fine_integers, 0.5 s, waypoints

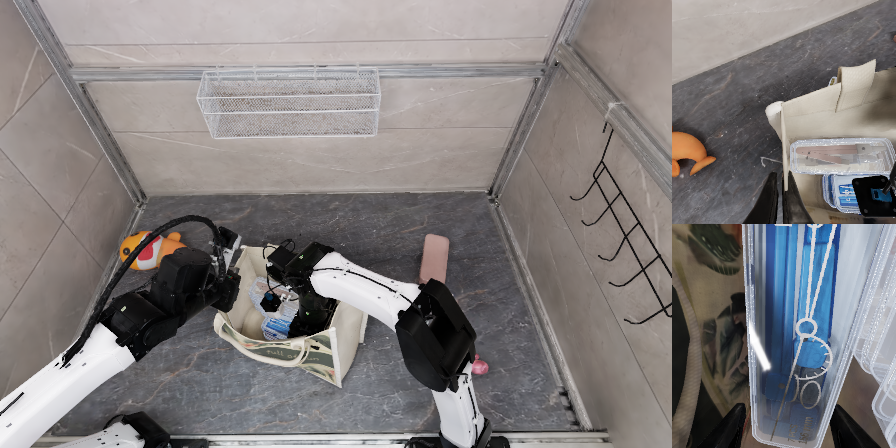R 215 -9 101, -13 5 -99, 93 -35 -13, 62. L 294 153 235, 76 -24 -61, -39 -91 -13, 3. Camera -130 -61 886, 65 0 -76, 0 -100 -1
21492,-910,10084,-24911,-17254,1175,6160,29407,15323,23514,26844,-6488,13654,259

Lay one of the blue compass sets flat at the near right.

21692,-911,9484,-25252,-17504,679,6170,29404,15356,23555,26928,-6347,13738,0
